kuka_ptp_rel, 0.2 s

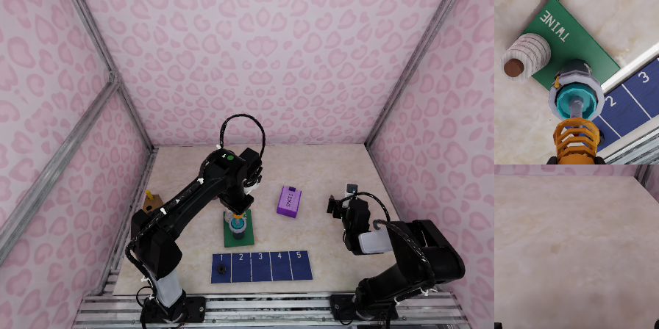R joints 2 90 16 52 13 0, 367 -328 80, 90 -20 -38, -17 -98 10, 92. L joints -39 101 101 -87 0 2, 255 97 206, 2 -3 -100, -65 -76 1, 24. Camera -115 61 884, 64 0 -77, -1 -100 -1

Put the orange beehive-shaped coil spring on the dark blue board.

L: PTP_REL {A1 -2.22, A2 -3.25, A3 -2.45, A4 0.38, A5 -0.03, A6 -2.91}
L: GRIP(19.7)
